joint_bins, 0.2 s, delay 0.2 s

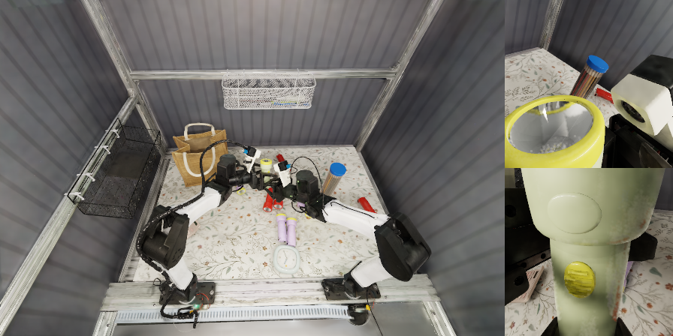R joints 32 88 49 20 -21 16, 350 -6 207, 54 78 -30, 69 -62 -38, 35. L joints -26 97 63 22 46 -18, 375 -13 252, 29 -94 -16, -83 -33 45, 88. Camera -120 57 903, 62 -1 -78, -2 -100 -1

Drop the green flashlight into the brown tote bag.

128 128 128 128 128 128 0 130 132 130 128 130 129 168
